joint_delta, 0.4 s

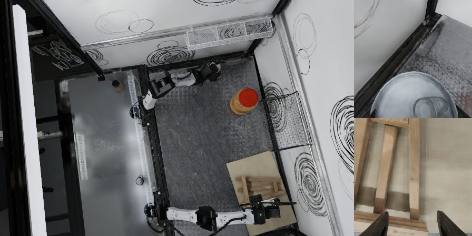R joints -8 142 139 -67 -4 -14, 551 -357 91, 31 3 -95, 12 -99 1, 61. L joints 13 109 68 2 -13 -14, 471 475 84, 61 43 -66, 58 -82 0, 72. Camera 139 -16 1537, 3 15 -99, 98 -18 0

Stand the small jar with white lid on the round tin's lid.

R500500500500500500501 L497503500504498501459
